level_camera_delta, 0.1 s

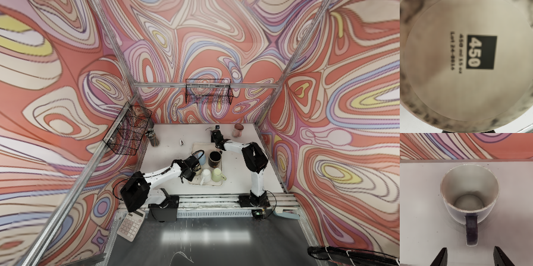R 148 804 626, -1 58 82, 100 0 0, 46. L -69 845 280, 11 99 13, 84 -2 -54, 26. Camera 903, 0 77 63, 100 -1 0

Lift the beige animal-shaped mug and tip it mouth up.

R504495493499500500499 L500501500500499500474
